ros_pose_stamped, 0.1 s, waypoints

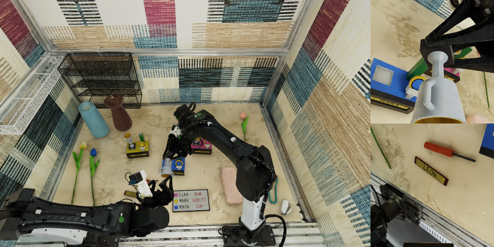R 266 5 197, -20 62 -76, -1 -77 -63, 32. L 160 29 202, 91 -28 -32, -4 -81 58, 79. Camera -116 -60 887, 62 -1 -78, -3 -100 -1
right_pose: {position: {x: 0.2658, y: 0.0051, z: 0.1968}, orientation: {x: -0.936, y: -0.029, z: 0.099, w: 0.335}}
right_gripper: {position: 0.0316}
left_pose: {position: {x: 0.1596, y: 0.0289, z: 0.2021}, orientation: {x: 0.799, y: 0.147, z: 0.518, w: 0.269}}
left_gripper: {position: 0.0786}

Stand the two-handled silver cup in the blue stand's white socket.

right_pose: {position: {x: 0.2658, y: 0.0051, z: 0.1968}, orientation: {x: -0.936, y: -0.028, z: 0.099, w: 0.336}}
right_gripper: {position: 0.0000}
left_pose: {position: {x: 0.1661, y: 0.0189, z: 0.1985}, orientation: {x: 0.800, y: 0.139, z: 0.512, w: 0.280}}
left_gripper: {position: 0.0788}
